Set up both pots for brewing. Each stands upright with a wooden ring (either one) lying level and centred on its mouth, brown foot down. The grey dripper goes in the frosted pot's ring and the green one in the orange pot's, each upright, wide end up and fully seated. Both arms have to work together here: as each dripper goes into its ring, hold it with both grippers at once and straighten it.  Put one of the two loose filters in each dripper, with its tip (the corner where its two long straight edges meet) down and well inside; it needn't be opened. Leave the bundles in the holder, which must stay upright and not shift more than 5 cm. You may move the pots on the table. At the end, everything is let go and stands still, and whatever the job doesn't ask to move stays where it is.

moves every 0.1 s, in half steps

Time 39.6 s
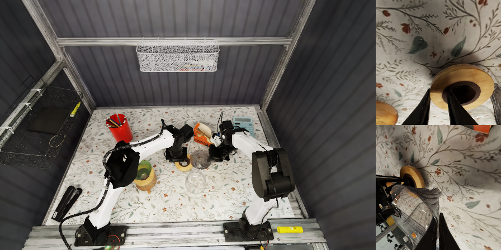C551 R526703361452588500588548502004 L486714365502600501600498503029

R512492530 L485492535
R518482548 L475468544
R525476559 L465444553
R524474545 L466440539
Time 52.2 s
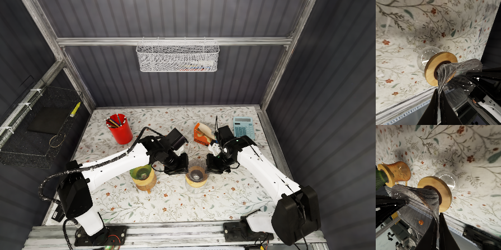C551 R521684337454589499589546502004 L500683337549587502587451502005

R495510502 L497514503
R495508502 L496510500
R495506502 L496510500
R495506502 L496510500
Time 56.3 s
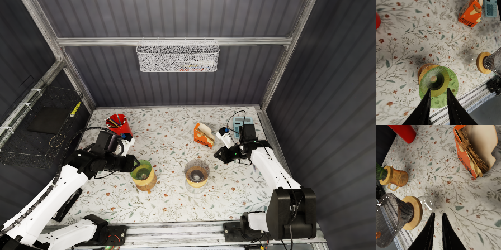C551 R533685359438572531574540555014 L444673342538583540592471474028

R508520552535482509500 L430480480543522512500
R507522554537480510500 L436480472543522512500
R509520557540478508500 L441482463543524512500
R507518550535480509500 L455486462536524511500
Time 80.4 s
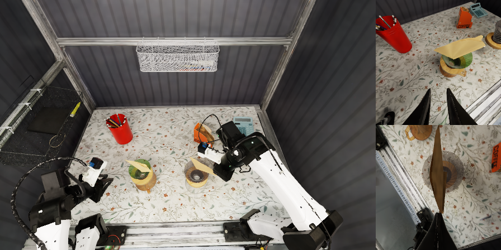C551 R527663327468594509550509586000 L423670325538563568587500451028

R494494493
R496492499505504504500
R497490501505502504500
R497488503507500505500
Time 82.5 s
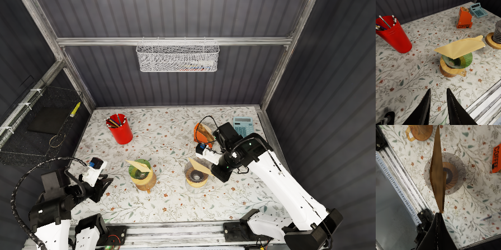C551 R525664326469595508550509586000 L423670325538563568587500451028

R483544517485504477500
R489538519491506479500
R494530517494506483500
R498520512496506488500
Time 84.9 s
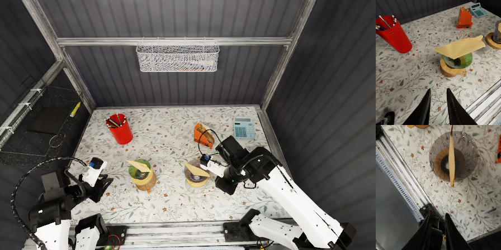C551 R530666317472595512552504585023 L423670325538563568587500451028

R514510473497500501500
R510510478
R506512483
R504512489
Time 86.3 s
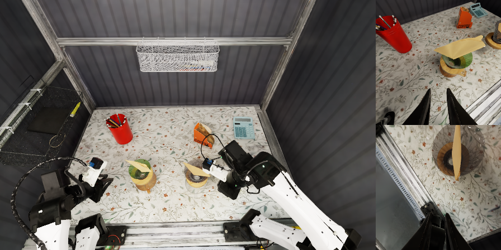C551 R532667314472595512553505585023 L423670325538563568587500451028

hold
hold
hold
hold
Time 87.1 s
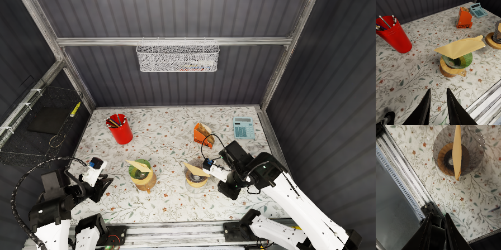C551 R532667313471595512552505585023 L423670325538563568587500451028

hold
hold
hold
hold
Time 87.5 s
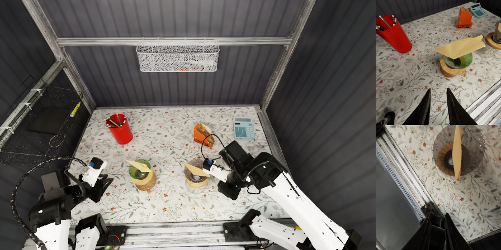C551 R532667313471595512552505585023 L423670325538563568587500451028

done
